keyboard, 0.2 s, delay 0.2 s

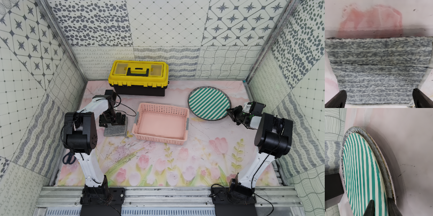R 392 893 577, -37 59 72, 43 79 -43, 19. L -281 900 488, -4 100 1, 100 4 8, 88. Camera 933, -1 83 56, 100 1 0

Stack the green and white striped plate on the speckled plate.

R> d2 r8 s7 L> a4 r26 s7
